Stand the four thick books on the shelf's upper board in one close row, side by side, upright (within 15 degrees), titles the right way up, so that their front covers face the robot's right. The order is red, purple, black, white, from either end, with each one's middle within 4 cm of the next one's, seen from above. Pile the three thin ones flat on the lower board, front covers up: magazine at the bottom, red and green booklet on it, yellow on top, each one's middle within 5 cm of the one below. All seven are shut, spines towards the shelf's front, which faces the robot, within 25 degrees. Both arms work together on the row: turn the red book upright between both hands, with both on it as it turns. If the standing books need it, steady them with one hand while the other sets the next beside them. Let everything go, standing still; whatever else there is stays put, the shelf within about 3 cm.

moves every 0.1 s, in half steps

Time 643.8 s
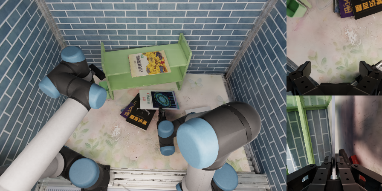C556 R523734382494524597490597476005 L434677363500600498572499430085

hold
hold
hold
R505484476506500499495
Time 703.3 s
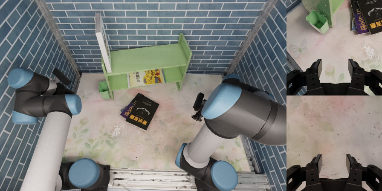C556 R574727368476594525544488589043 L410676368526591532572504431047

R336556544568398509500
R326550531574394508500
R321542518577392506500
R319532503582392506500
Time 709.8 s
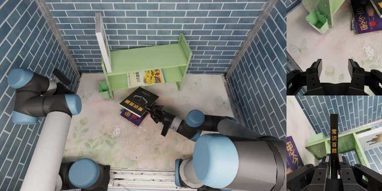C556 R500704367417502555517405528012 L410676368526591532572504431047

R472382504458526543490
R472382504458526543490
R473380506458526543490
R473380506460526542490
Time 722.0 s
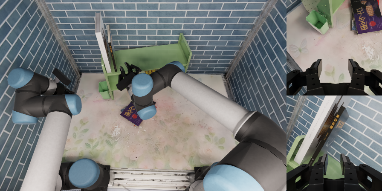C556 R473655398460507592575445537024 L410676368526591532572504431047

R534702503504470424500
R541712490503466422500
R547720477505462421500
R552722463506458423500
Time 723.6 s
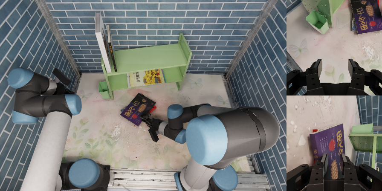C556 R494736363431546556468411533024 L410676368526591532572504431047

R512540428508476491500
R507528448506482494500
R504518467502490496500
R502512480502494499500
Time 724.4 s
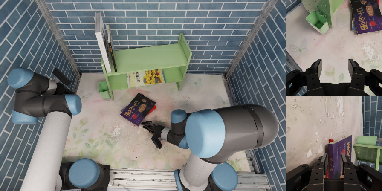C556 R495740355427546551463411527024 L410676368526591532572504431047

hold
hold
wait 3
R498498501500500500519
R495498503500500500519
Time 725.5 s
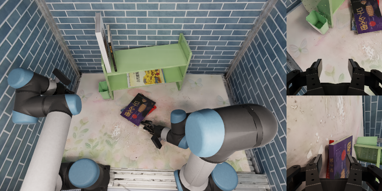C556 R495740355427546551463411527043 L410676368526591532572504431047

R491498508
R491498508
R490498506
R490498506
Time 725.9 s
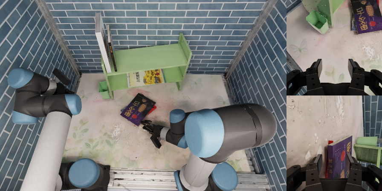C556 R494740356427546551463411527043 L410676368526591532572504431047

R491498505
R492498507
R491498508
R491498508
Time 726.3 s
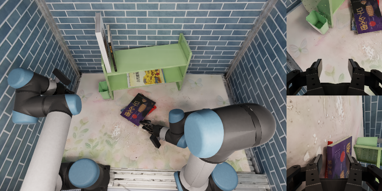C556 R493740356427546551462411527043 L410676368526591532572504431047

R491498508
R491498508
R491498508
R491496508
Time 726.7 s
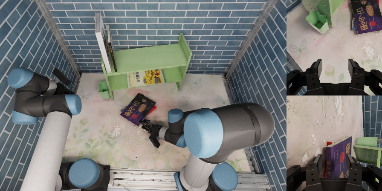C556 R492740357427546551462411527043 L410676368526591532572504431047

R491496508502498499500
R491496508
R490498506
R490498506
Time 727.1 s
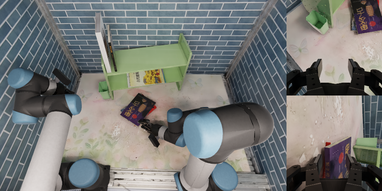C556 R491740357427546550462411527043 L410676368526591532572504431047

R493500504
R496502505
R496504505
R498504504
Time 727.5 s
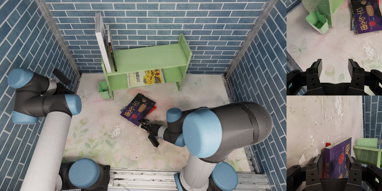C556 R491740357427547550462411527043 L410676368526591532572504431047

R498506504
R498504504
R498504504
R498504504
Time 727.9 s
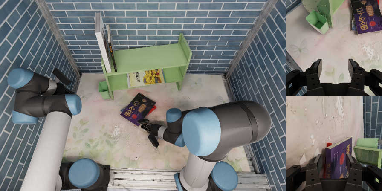C556 R491741358427546550462411526043 L410676368526591532572504431047

R498504501
R498504501
R498504501
R498506501
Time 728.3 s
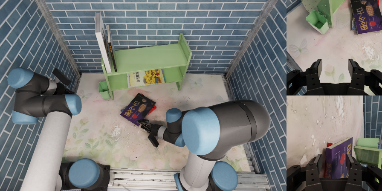C556 R491741358427546550462411526043 L410676368526591532572504431047

R498506501
R498506501
R500506500
R499506498
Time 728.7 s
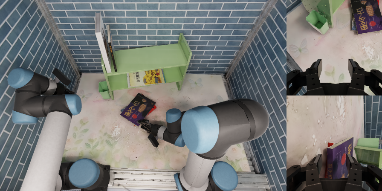C556 R490742358427546550462411526043 L410676368526591532572504431047

R499506498
R499506498
R499506498
R499506498
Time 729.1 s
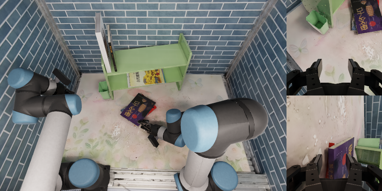C556 R490743358427546550462411526043 L410676368526591532572504431047

R499506498
R499506498
R500500500
hold
R502498499
hold
R500494500
R500490500
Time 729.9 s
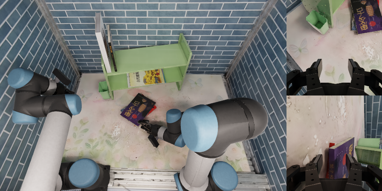C556 R491743358427546550462411526043 L410676368526591532572504431047

R492492507
R482494513
R476496518
R471498521
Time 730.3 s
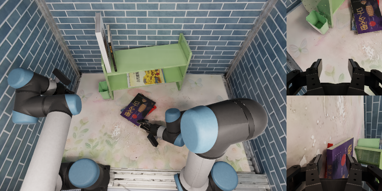C556 R489742359427546550462411526043 L410676368526591532572504431047

R471500521
R476500518
R483500514
R489500509
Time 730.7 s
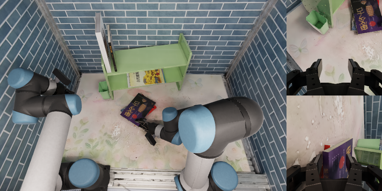C556 R487743361427547550462411526043 L410676368526591532572504431047

R494498506
R496498505
R496486505
R494472506501500502500
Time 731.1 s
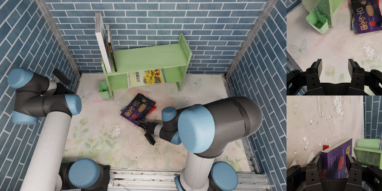C556 R486742361427546550462411526043 L410676368526591532572504431047

R497466502509500511485
R500462500515500522485
R502462499523500533478
R503462498527500540478
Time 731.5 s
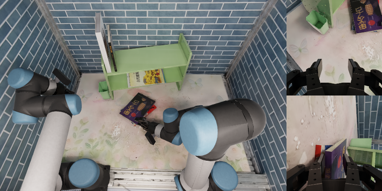C556 R485739362424538552469408522030 L410676368526591532572504431047

R505472497523500533467
R504482495516500523472
R506494494510500513477
R506502494504500507479
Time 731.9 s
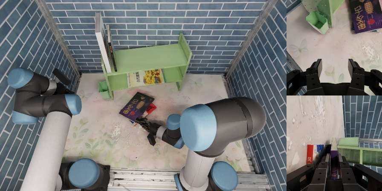C556 R485736362420525555479403514012 L410676368526591532572504431047

R504504495502500503488
R504504495500500500488
R504504495500500500488
R504502495
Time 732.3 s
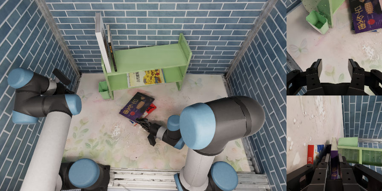C556 R486736362420524555480403513013 L410676368526591532572504431047

R502502496
R502502496
hold
R506480474504500507490
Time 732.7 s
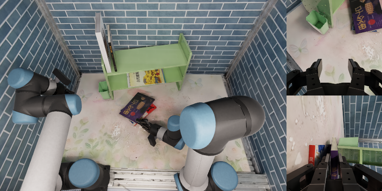C556 R486736361420524555480403514013 L410676368526591532572504431047

R508460449510500513490
R511420427511502526490
R513388411510504538490
R509364435498510545490
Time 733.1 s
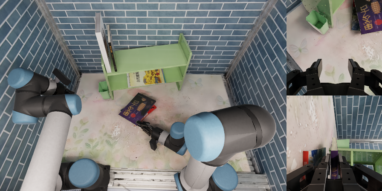C556 R487729353419515557489401510013 L410676368526591532572504431047

R506350462486516547490
R499346491473518550490
R497344511466520550490
R495342524462520550490
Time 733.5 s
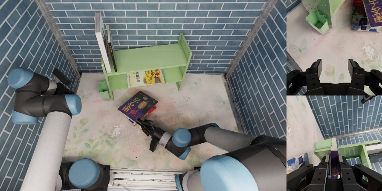C556 R488711351421504562510402520013 L410676368526591532572504431047

R494340529460522551490
R494340534457522550490
R492338535457522550490
R492338535457522550490
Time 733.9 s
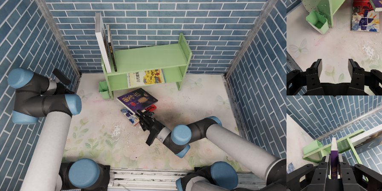C556 R487694355427501568531412535013 L410676368526591532572504431047

R492336535457522550490
R492336535457522550490
R491336533457522550490
R493336532459522549490
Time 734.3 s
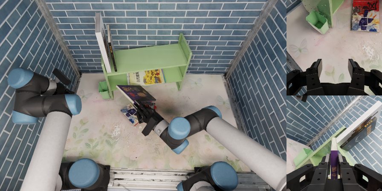C556 R487678359433500574549425545013 L410676368526591532572504431047

R493336532460520551490
R493336532460522551490
R493336532458522552490
R493336532457522550490
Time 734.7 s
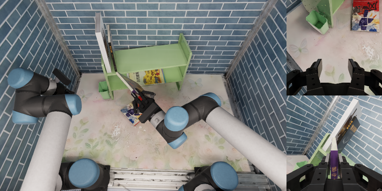C556 R486657364441501581569449551013 L410676368526591532572504431047

R493336532457522550490
R493338532457522550490
R493338532457522550490
R493340532457522550490
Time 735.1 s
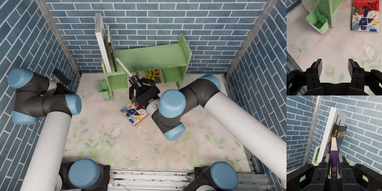C556 R485639368448505585582474551013 L410676368526591532572504431047

R494340529457522550490
R494376522469516539490
R496414514478510526490
R497448506488506516490
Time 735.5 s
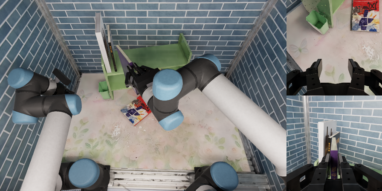C556 R484624371453509588588495547013 L410676368526591532572504431047

R498470501495502507490
R497482499
R499486498
R499490498
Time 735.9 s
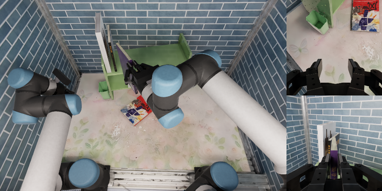C556 R484622371454510588588498547013 L410676368526591532572504431047

R499494498
hold
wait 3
R493500520501504502490
R472498572505514501490
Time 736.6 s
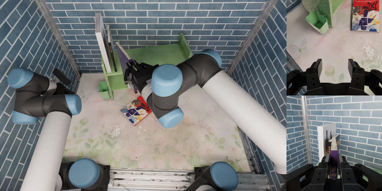C556 R484621372454509588589498546013 L410676368526591532572504431047

R443502637508528502490
R412514696514542504490
R391534727515550505490
R409536682512542505490
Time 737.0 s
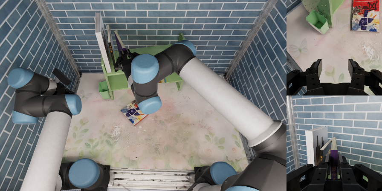C556 R475622392467505594594497533013 L410676368526591532572504431047

R410550663510540506490
R428550623507532505490
R450540585505522501490
R467528551503514501490
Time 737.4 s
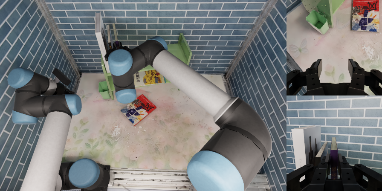C556 R467627407480501598598498520013 L410676368526591532572504431047

R482516529503506501490
R492508514
R495504507
R498502504
